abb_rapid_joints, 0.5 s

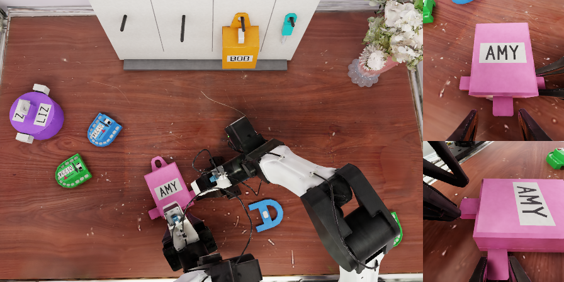R joints 34 123 65 -18 -62 -74, 241 25 16, -38 81 -45, 91 42 -1, 22. L joints -79 108 65 -62 -44 -109, 168 66 57, 63 32 -70, 42 -91 -4, 45. Camera 159 2 859, 24 -1 -97, -2 -100 1
T_ROB_R: MoveAbsJ [34.2,122.6,64.8,-17.9,-62.1,-74.3], vmax, fine, tool0;
T_ROB_R: g_MoveTo 21.6;
T_ROB_L: MoveAbsJ [-78.6,108.0,64.6,-62.0,-44.2,-109.4], vmax, fine, tool0;
T_ROB_L: g_MoveTo 45.3;

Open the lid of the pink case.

T_ROB_R: g_MoveTo 0.0;
T_ROB_L: MoveAbsJ [-76.8,108.8,62.4,-55.9,-45.4,-105.7], vmax, fine, tool0;
T_ROB_L: g_MoveTo 45.8;
